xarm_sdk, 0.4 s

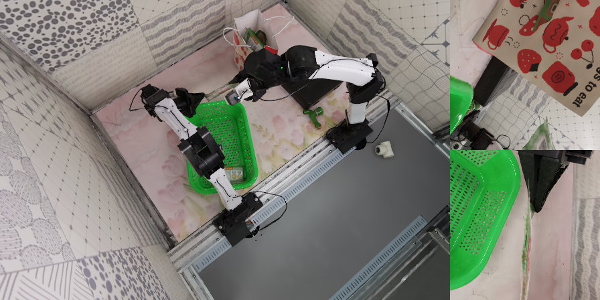R 325 88 303, 56 37 -74, 80 0 60, 40. L 431 167 186, 4 -93 -36, 55 -27 79, 0. Camera -15 389 1033, 24 -19 -95, -59 -81 1
right.set_servo_cartesian([324.9, 88.1, 303.3, 141.0, -17.6, 103.4])
right.set_gripper_position(378)
left.set_servo_cartesian([430.8, 166.7, 186.0, 114.3, 30.1, 15.4])
left.set_gripper_position(3)

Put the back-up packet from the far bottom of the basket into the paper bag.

right.set_servo_cartesian([324.0, 86.2, 306.4, 140.8, -17.8, 103.6])
right.set_gripper_position(379)
left.set_servo_cartesian([431.7, 167.0, 188.5, 114.2, 29.5, 15.3])
left.set_gripper_position(0)
